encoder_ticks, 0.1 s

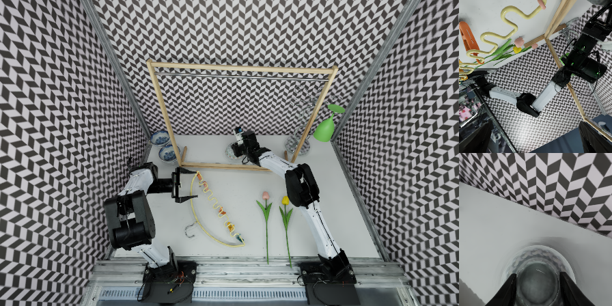R joints 29 146 119 -5 0 1, 597 40 88, 73 41 -55, 49 -87 -2, 45. L joints 16 95 62 -68 74 -49, 293 224 190, 21 -94 -28, 88 6 47, 94. Camera -108 72 902, 62 0 -78, 0 -100 0
2381,3705,3400,1991,2052,2055,45,2233,3128,2758,1275,2893,1489,94

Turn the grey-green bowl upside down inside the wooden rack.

2377,3718,3391,1995,2049,2042,0,2233,3128,2758,1276,2893,1489,94
